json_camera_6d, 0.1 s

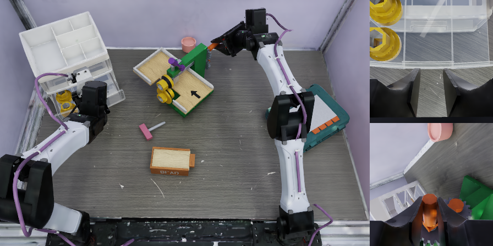R 113 -284 1088, -46 -29 84, 43 76 49, 18. L -303 -56 1007, -38 -39 84, 89 -39 23, 31. Camera 980, 0 -49 -87
{"right": {"position": [0.113, -0.284, 1.088], "rotation": [0.776, -0.589, 0.223, 0.432, 0.756, 0.492], "gripper": 0.018}, "left": {"position": [-0.303, -0.056, 1.007], "rotation": [-0.236, -0.835, -0.498, 0.894, -0.387, 0.227], "gripper": 0.031}}

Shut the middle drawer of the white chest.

{"right": {"position": [0.113, -0.284, 1.088], "rotation": [0.776, -0.589, 0.223, 0.432, 0.756, 0.492], "gripper": 0.003}, "left": {"position": [-0.324, -0.088, 1.024], "rotation": [-0.231, -0.837, -0.497, 0.900, -0.378, 0.218], "gripper": 0.030}}
